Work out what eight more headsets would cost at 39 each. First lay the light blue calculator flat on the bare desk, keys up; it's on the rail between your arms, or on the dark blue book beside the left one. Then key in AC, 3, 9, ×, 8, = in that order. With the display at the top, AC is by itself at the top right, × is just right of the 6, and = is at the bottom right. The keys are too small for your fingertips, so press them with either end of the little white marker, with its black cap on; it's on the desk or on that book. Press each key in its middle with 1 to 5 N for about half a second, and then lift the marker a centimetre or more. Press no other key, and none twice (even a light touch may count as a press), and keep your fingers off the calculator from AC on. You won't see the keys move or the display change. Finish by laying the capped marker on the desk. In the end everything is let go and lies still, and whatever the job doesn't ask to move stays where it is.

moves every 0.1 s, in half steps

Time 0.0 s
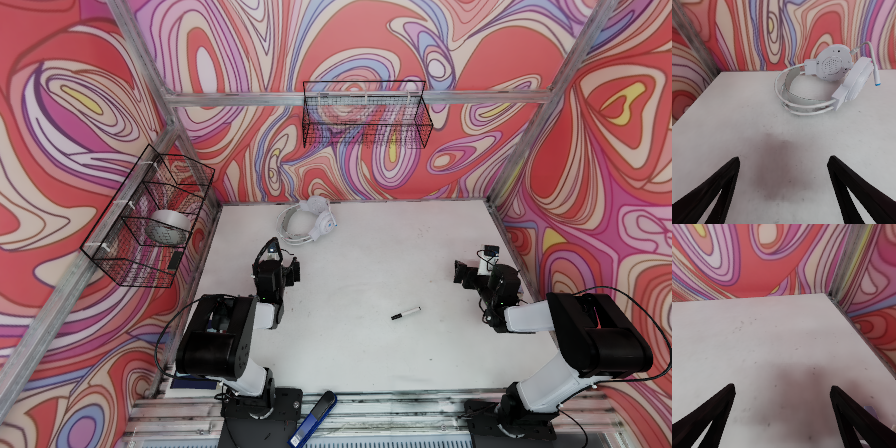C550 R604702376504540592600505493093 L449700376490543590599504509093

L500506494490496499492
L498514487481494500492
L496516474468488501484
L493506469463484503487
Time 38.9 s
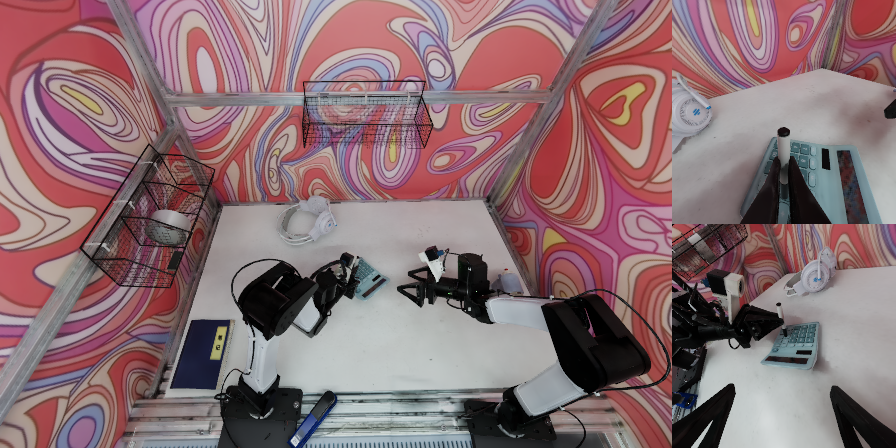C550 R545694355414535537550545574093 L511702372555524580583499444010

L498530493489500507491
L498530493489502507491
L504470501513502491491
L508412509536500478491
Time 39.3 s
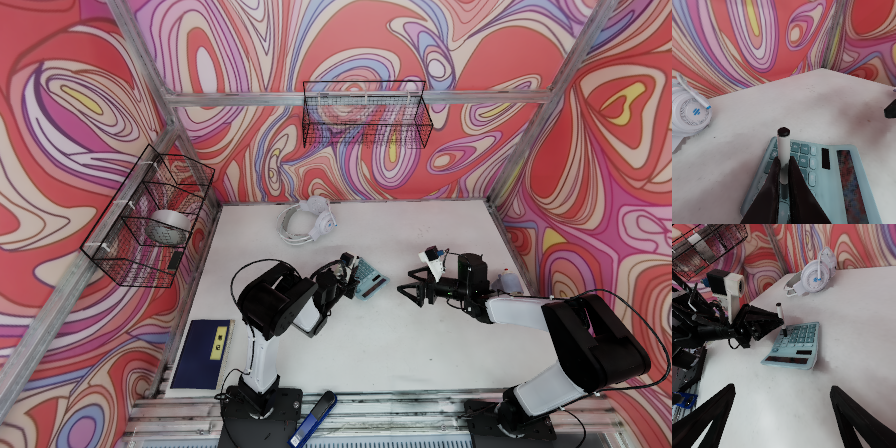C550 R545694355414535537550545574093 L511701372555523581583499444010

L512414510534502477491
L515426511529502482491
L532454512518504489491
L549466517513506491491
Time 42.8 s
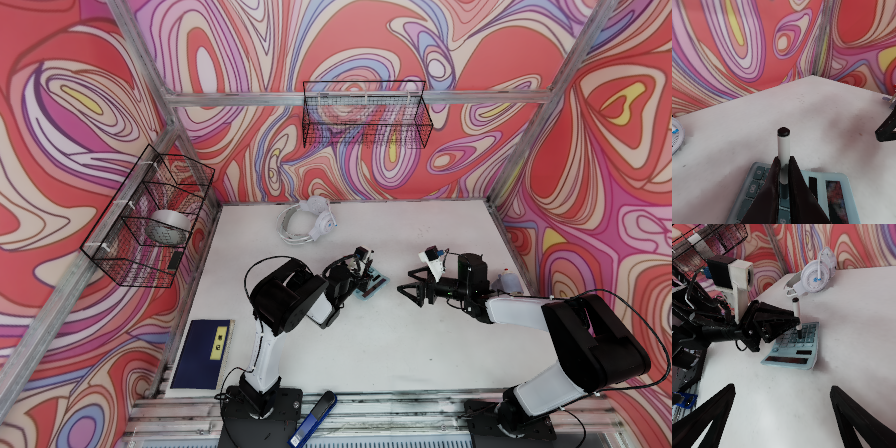C550 R545694355414535537550545574093 L523700376560521577579500439010

L494542492484500512491
L494542492484500512491
L494536492486500510491
L494534492486500510491
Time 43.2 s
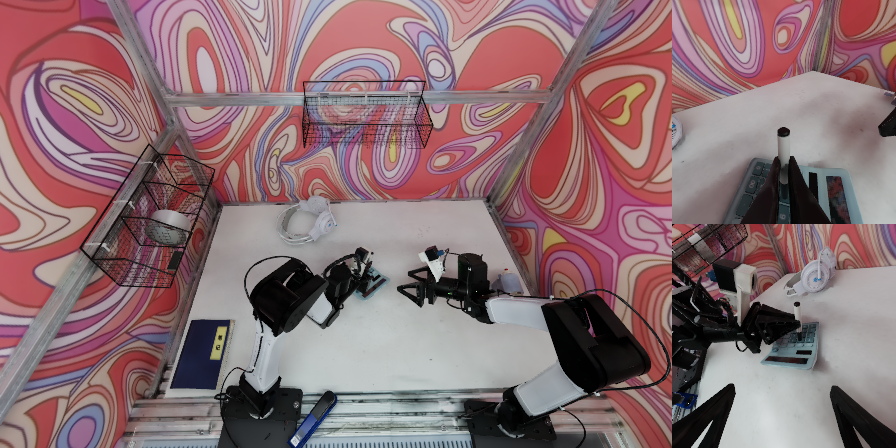C550 R545694355414535537550545574093 L523701376560523577579500439010

L494534492486500510491
L494534492486500510491
L500476500508500494491
L506416508530500478491
L496418507530498478491
L486432504525496480491
L450462499516490490491
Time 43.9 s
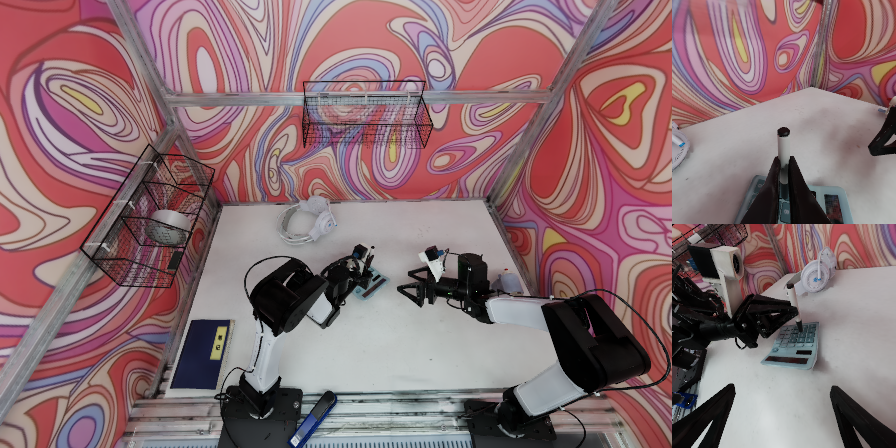C550 R545694355414535537550545574093 L523694376561510579579500439010

L418482496508484494491
L392486498507478496491
L387472501510476495491
L416466501510482495491
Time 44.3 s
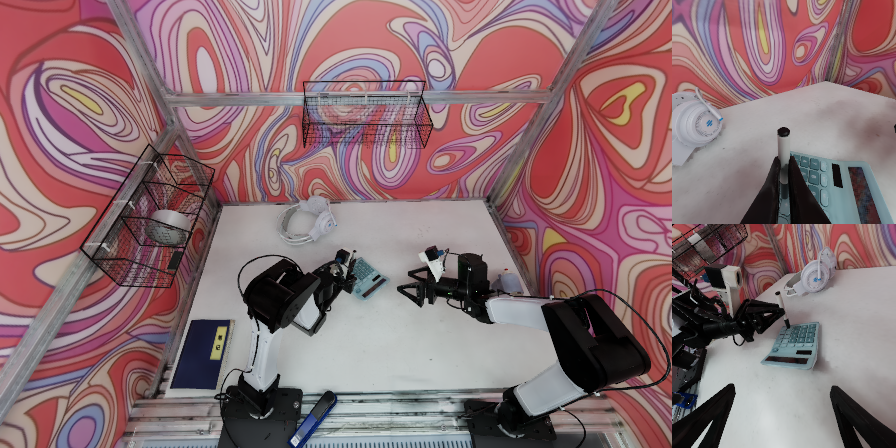C550 R545694355414535537550545574093 L508698376552514584585500448010

L446472500507488496491
L471490498500494500491
L483510493493498504491
L487508494494498505491
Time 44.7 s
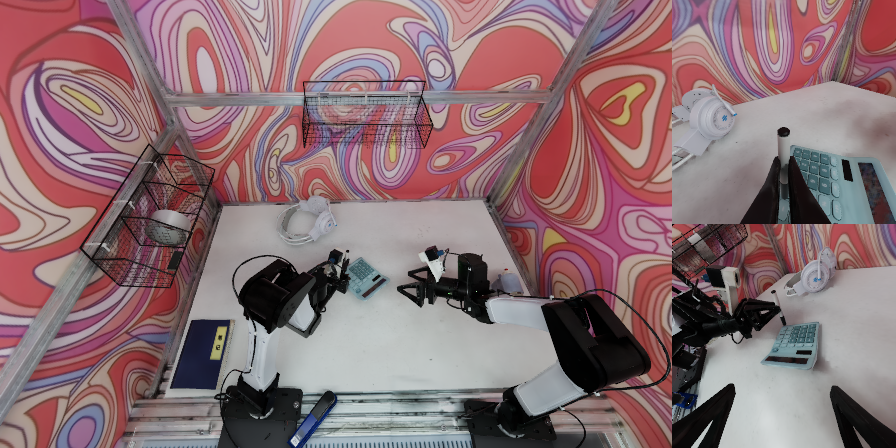C550 R545694355414535537550545574093 L504698376549515586587500450010

L489502496
L489496496
L489492496
L489490496
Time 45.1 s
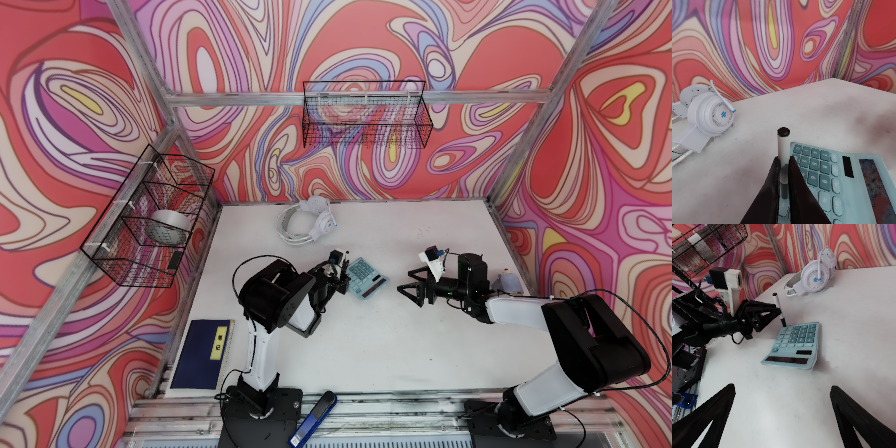C550 R545694355414535537550545574093 L504699375549517586587500450010

L489490496
L490490499
L494494500
hold
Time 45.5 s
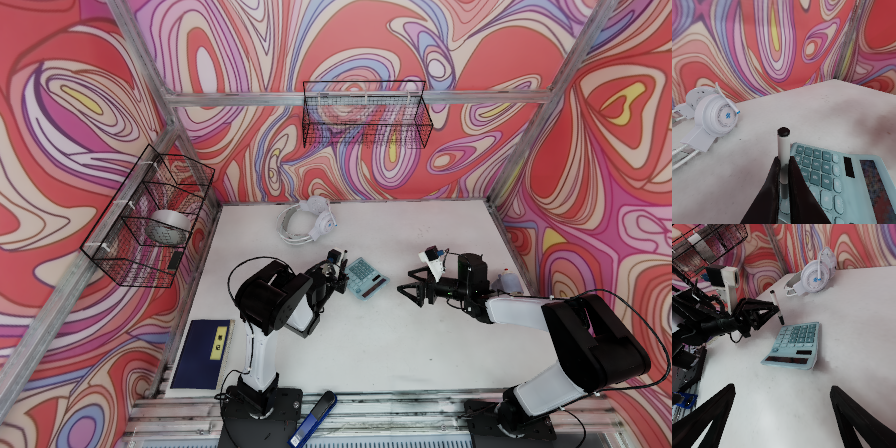C550 R545694355414535537550545574093 L503698375548516586587500451010

hold
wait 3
L501510498496500501491
L501518498493500504491
L499526496490500505491
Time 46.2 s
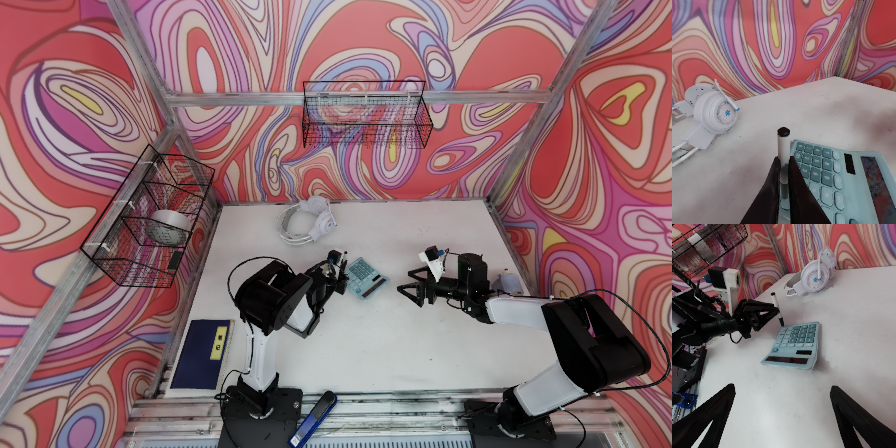C550 R545694355414535537550545574093 L502700375548518586587500451010

L499528496488500505491
L499526496488500505491
L499526496488500505491
L499526496488500505491
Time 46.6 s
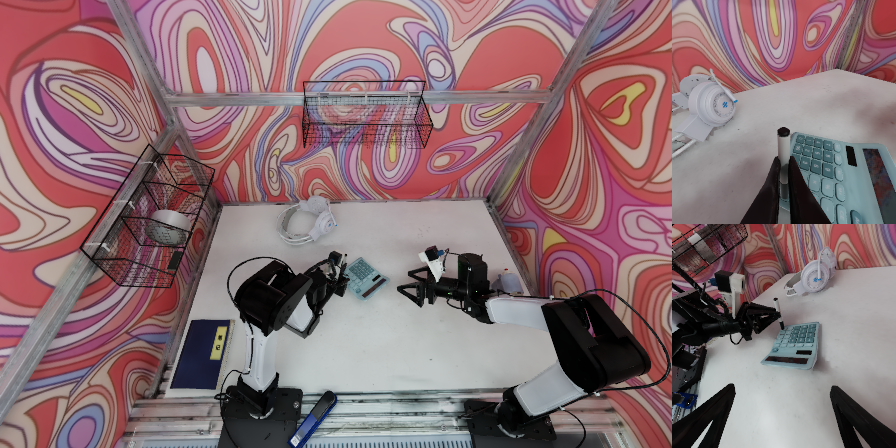C550 R545694355414535537550545574093 L502702374548523585587500451010

L498530493488500505491
L498530493488500505491
L500528494488500505491
L499528496490500505491
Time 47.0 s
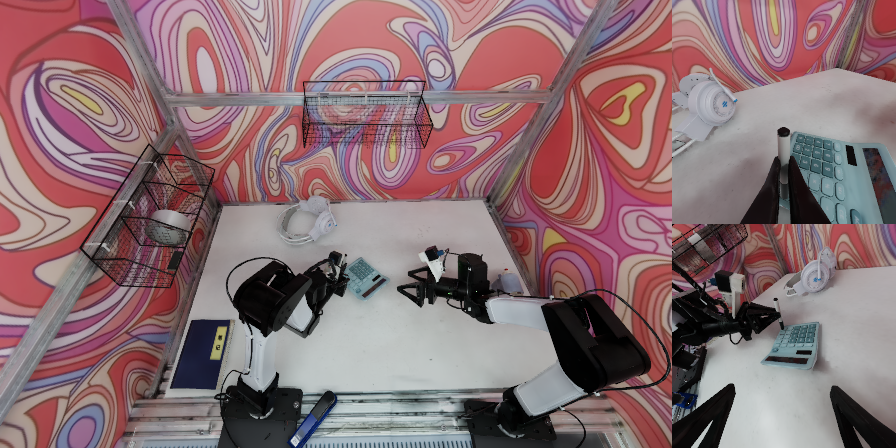C550 R545694355414535537550545574093 L502703374548524585587500451010

L499528496490500505491
L503470503513500491491
L507410511536500478491
L507402511536500480491
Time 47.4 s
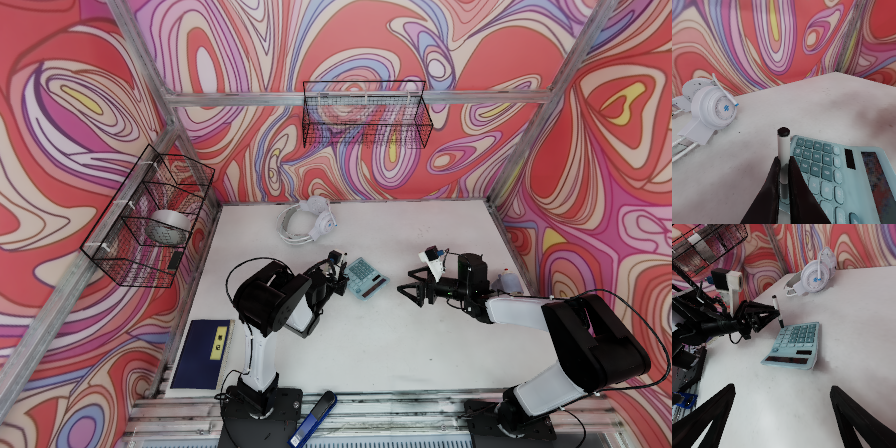C550 R545694355414535537550545574093 L502699375548519586587500451010

L506406508531500482491
L505434504521500488491
L503450503516502490491
L503468503511500493491
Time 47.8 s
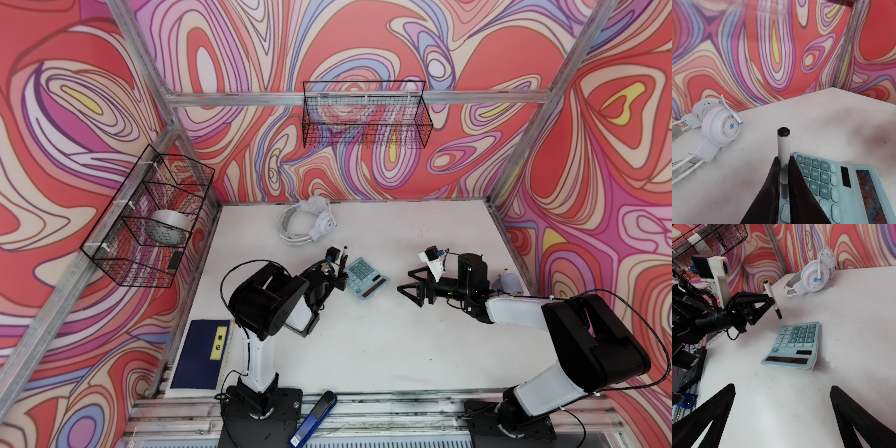C550 R545694355414535537550545574093 L503692376549510587587500451010

L503476503508500494491
L501476502508500494491
L503476503508500494491
L504476501508500494491
L502480501507500496491
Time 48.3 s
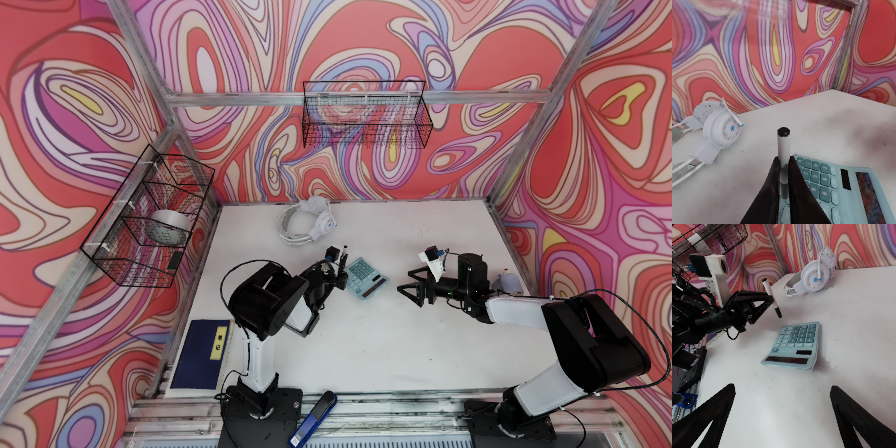C550 R545694355414535537550545574093 L503691376549508587587500451010

L504484501506502495491
L501490502
L502496501
hold
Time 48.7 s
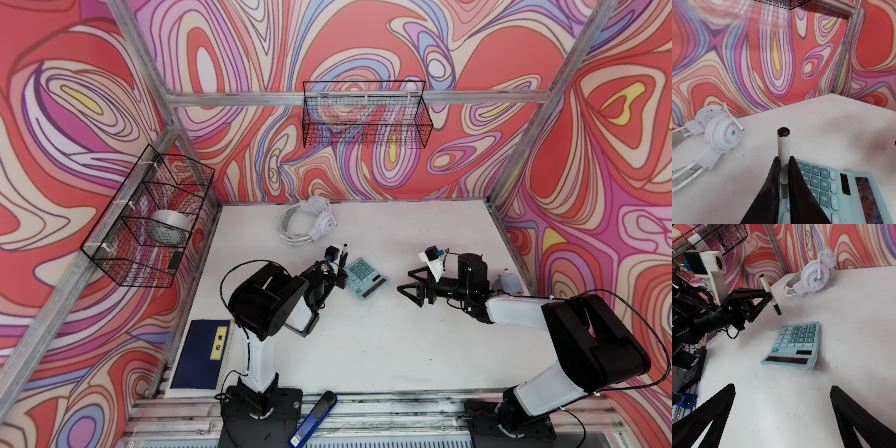C550 R545694355414535537550545574093 L503689376549505587587500451010

hold
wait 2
L503508503489500503491
L505512506478498504491
L505522504462498507491
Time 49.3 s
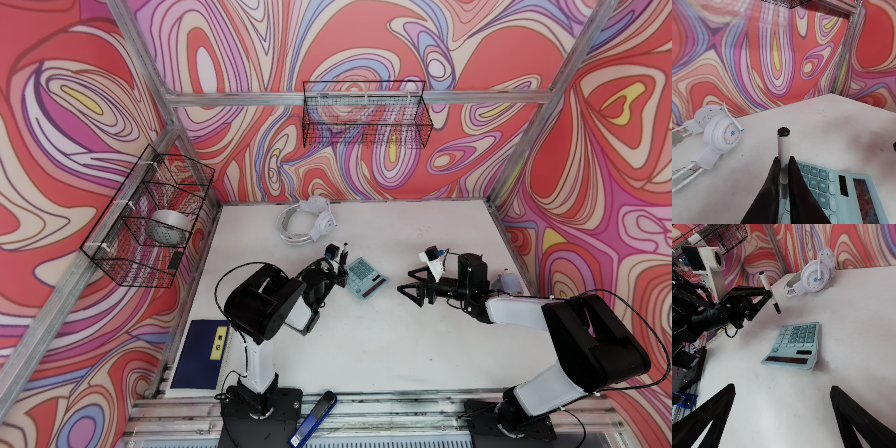C550 R545694355414535537550545574093 L503687376549508587587498451010

L504536499448496511491
L500562487430494518491
L494584477416494522491
L483598459406490527491
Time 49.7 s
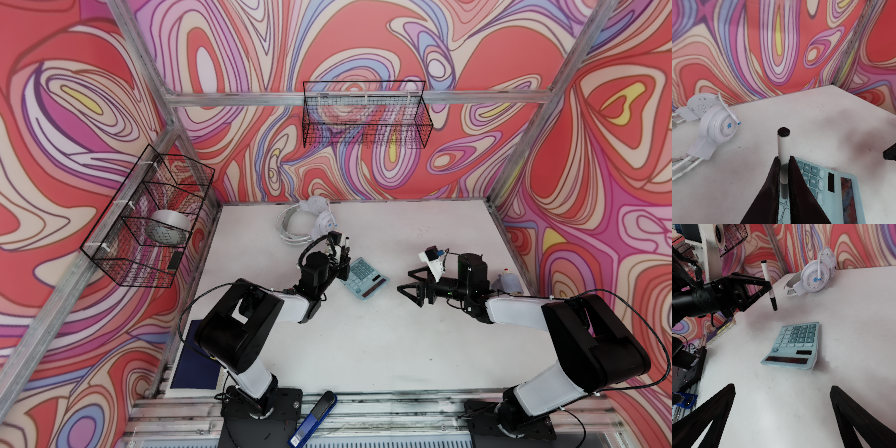C550 R545694355414535537550545574093 L504685377547528584588489454010

L476606442401488530491
L467608425400486532491
L458604412400484534491
L452596404401482536492
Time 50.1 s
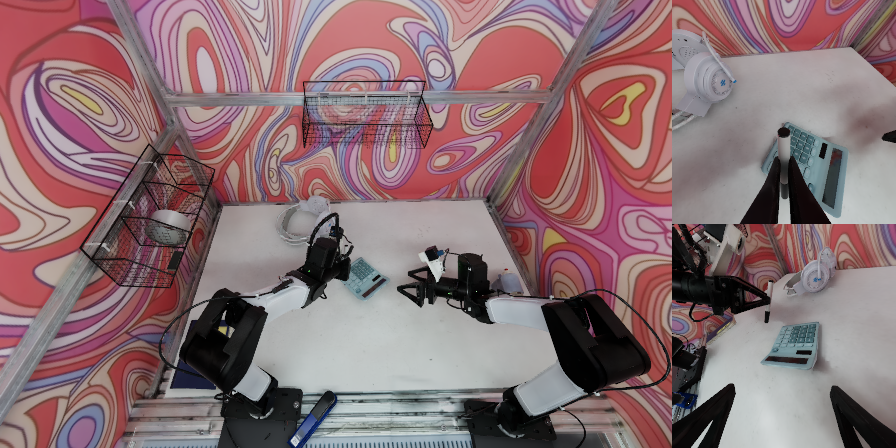C550 R545694355414535537550545574093 L502692372539562567591480465010

L448586398405480538491
L446580396406478540491
L445584393407478545491
L444594397408478547491
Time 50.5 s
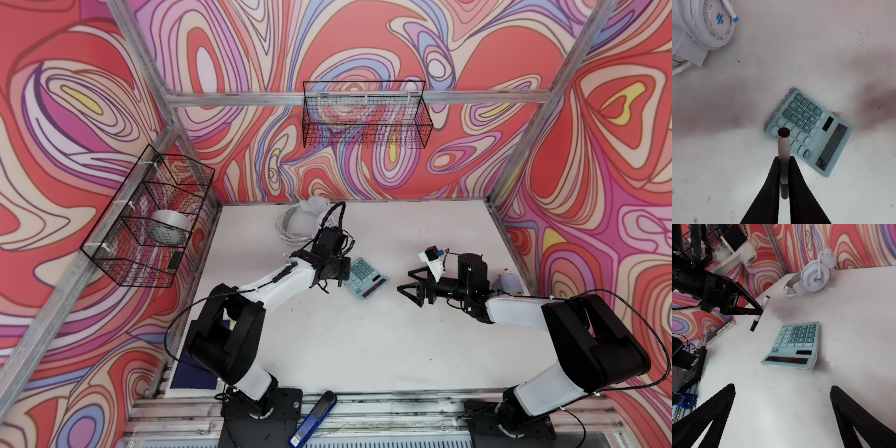C550 R545694355414535537550545574093 L499696365527586544596480480010

L443596399412478548491
L445592406423480545491
L451586416433484542491
L457580428448488534491
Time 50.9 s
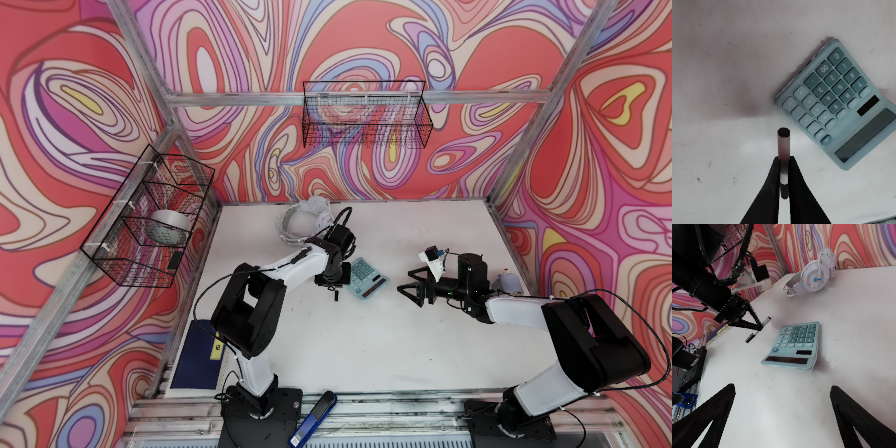C550 R545694355414535537550545574093 L496707358511598518599490493010

L462574440460492529491
L466564448470494524491
L472556456475498520491
L473550458480500519491
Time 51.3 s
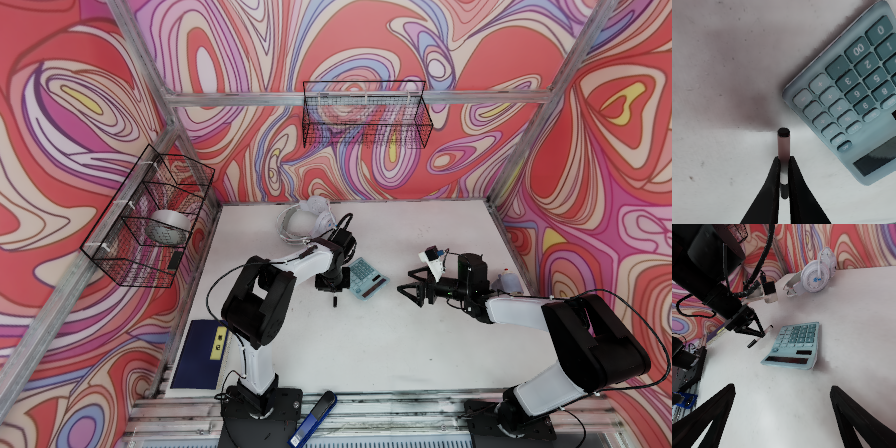C550 R545694355414535537550545574093 L495712356507599511600493497010

L473548458480500517491
L472544456480500517491
L470542453480500519491
L470540453480500519491
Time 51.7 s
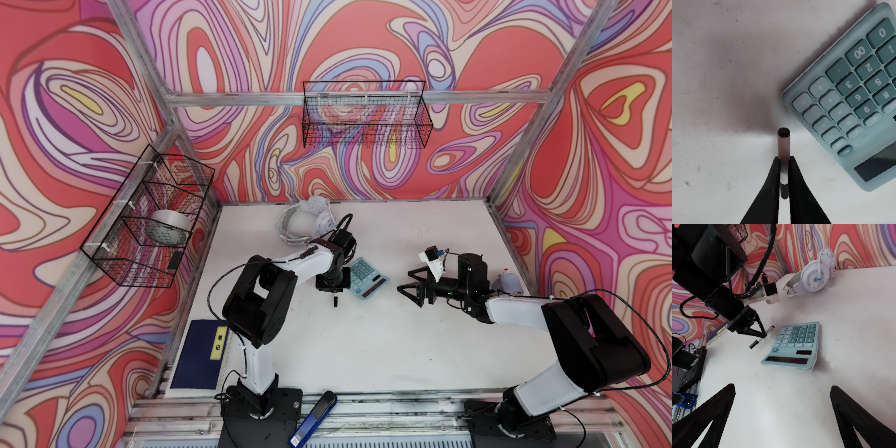C550 R545694355414535537550545574093 L495713357508599512600493497010

L470540453480500519491
L469540453478502518491
L469540453477502520491
L472532456480502519491
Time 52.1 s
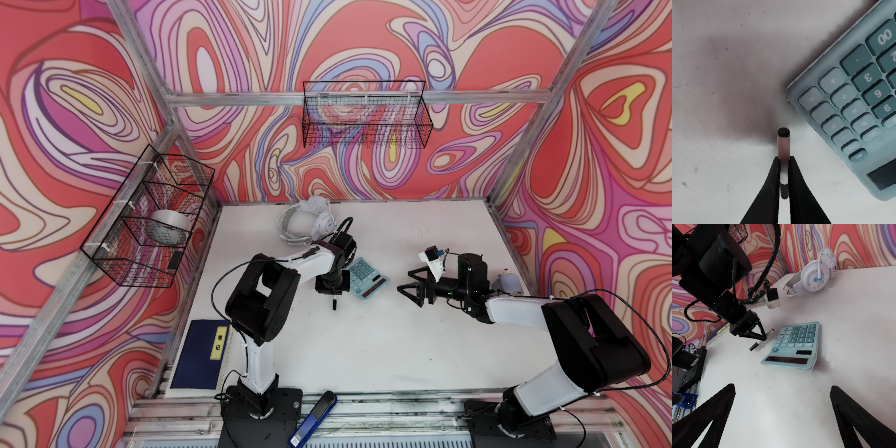C550 R545694355414535537550545574093 L494716355504600507600496497010

L477518466485502514491
L484506478491500508491
L491500489
L495500494
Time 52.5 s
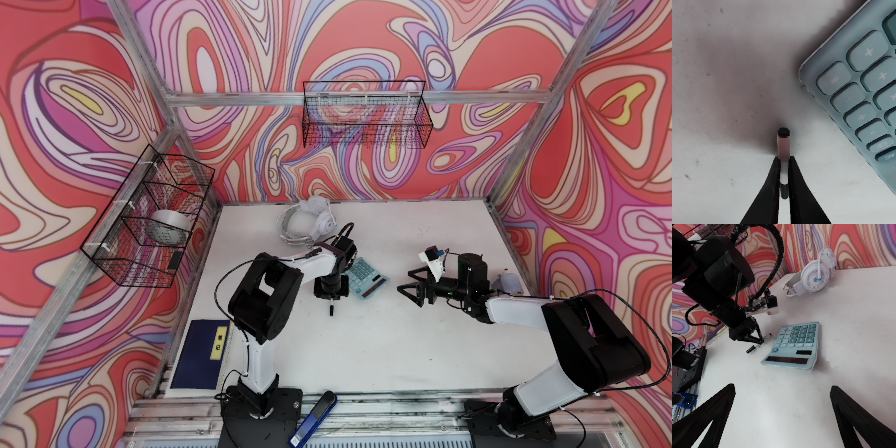C550 R545694355414535537550545574093 L492718351500600503600500497010

hold
hold
L499498502501500498524
L499498502501500498524
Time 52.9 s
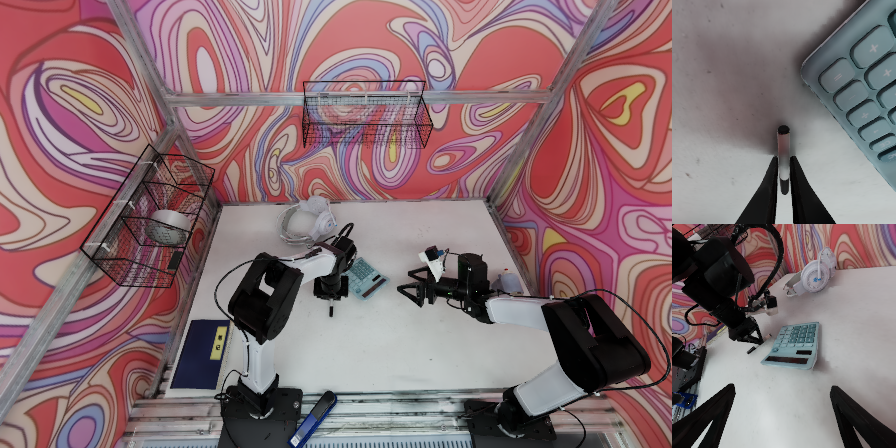C550 R545694355414535537550545574093 L492718351499600502600501497022

L501498502501500498518
hold
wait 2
L502484501502500499507
L502468501502500499507
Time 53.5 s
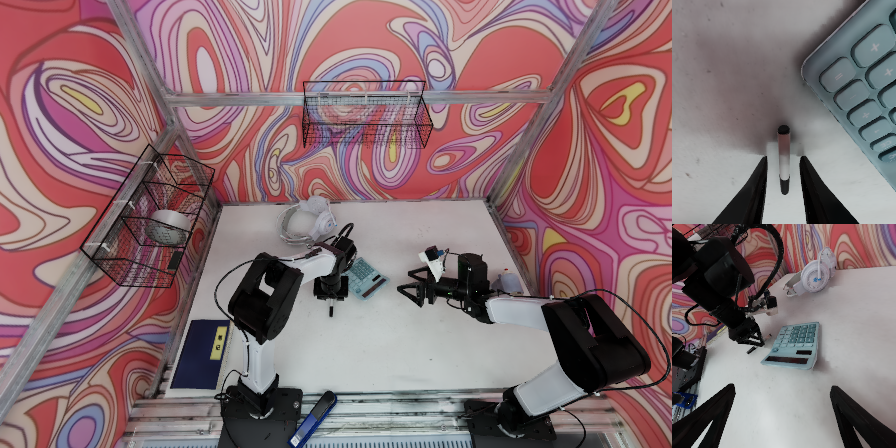C550 R545694355414535537550545574093 L492718351499600502600501497036

L499448498509500499517
L499428498515500498514
L497414497524500497524
L492416491528500498517
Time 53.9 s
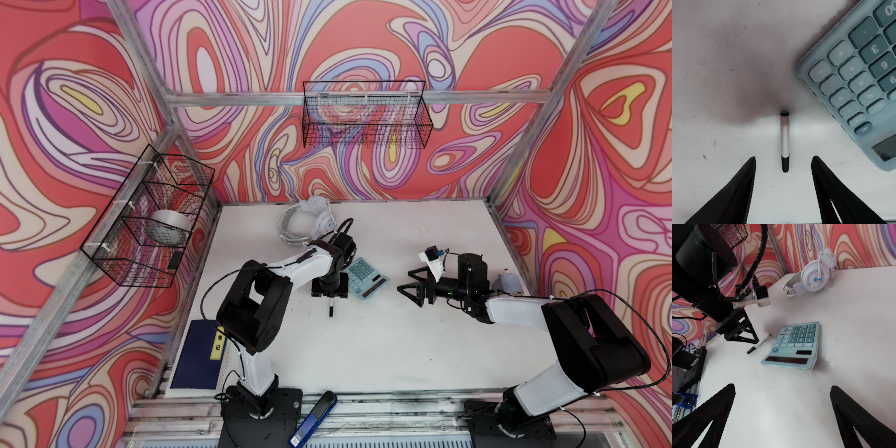C550 R545694355414535537550545574093 L491709350501600509600499496063

L486428483529498501524
L483436482529498502516
L485444487527498502518
L489450495525498501510
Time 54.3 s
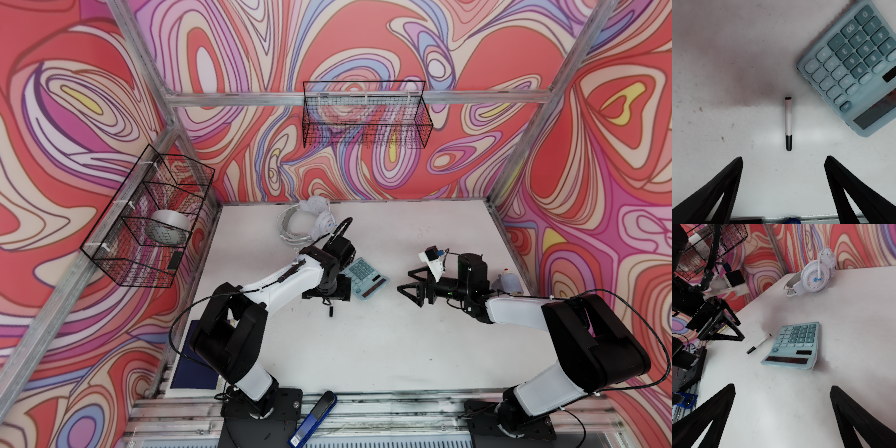C550 R545694355414535537550545574093 L489700346501598521600500495089

L491466501518496501506
L494480505512496502500
L496490505508496502500
L499492504
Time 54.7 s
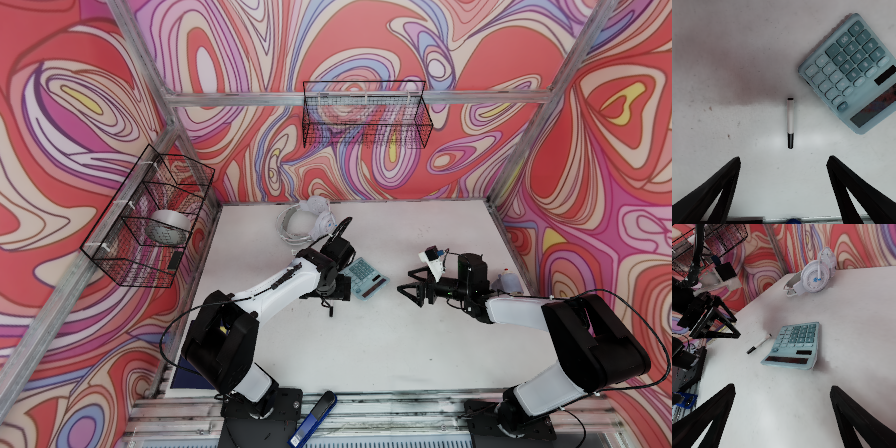C550 R545694355414535537550545574093 L489698346500597525600501497092

L499492504
L499492504
L499492504
L501494502
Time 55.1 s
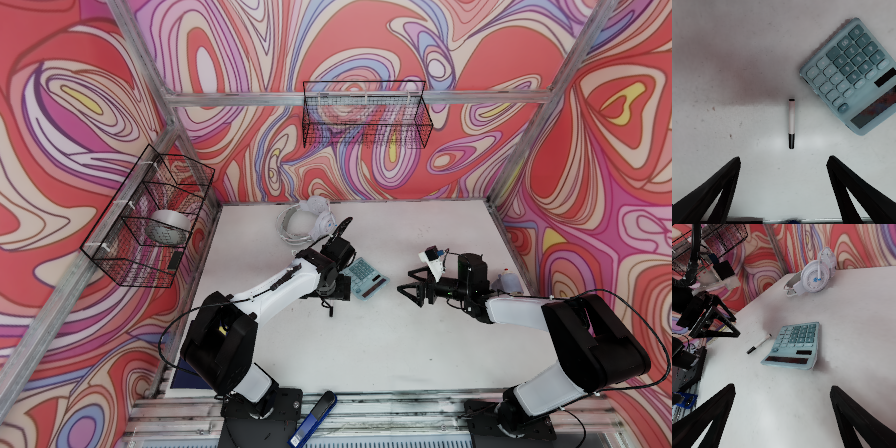C550 R545694355414535537550545574093 L488697346499596527600501497092

L501496502
hold
hold
hold
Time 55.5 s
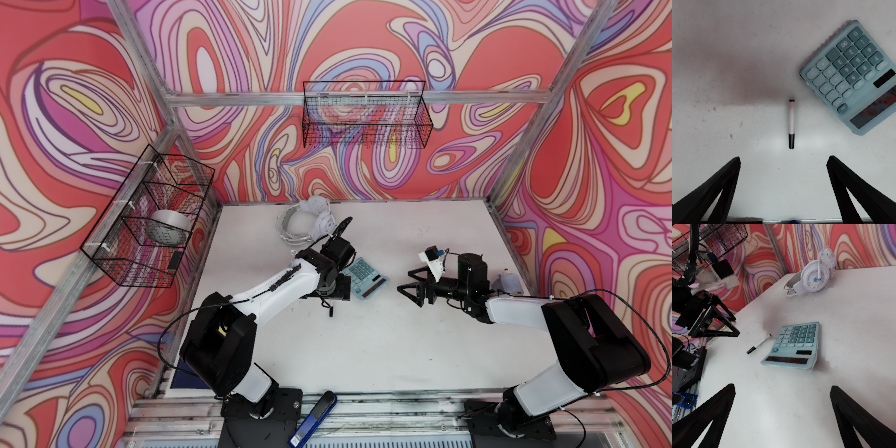C550 R545694355414535537550545574093 L488697346499596527600501497092

hold
hold
hold
hold
